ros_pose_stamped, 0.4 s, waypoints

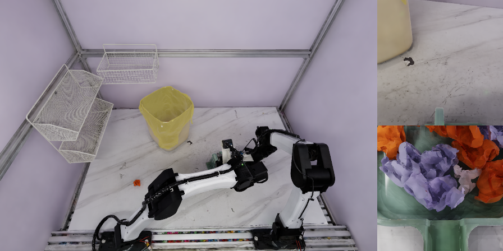R 304 -206 45, -11 55 -83, 98 20 1, 24. L 286 -83 187, 87 20 -45, 22 -98 -2, 8. Camera -128 71 893, 63 -2 -77, -2 -100 1
right_pose: {position: {x: 0.3040, y: -0.2059, z: 0.0448}, orientation: {x: -0.606, y: -0.741, z: -0.186, w: 0.223}}
right_gripper: {position: 0.0243}
left_pose: {position: {x: 0.2861, y: -0.0834, z: 0.1870}, orientation: {x: -0.847, y: -0.088, z: -0.521, w: 0.065}}
left_gripper: {position: 0.0078}

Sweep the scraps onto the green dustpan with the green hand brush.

right_pose: {position: {x: 0.3041, y: -0.2061, z: 0.0447}, orientation: {x: -0.606, y: -0.741, z: -0.186, w: 0.223}}
right_gripper: {position: 0.0000}
left_pose: {position: {x: 0.2834, y: -0.0964, z: 0.1759}, orientation: {x: -0.855, y: -0.100, z: -0.508, w: 0.037}}
left_gripper: {position: 0.0000}
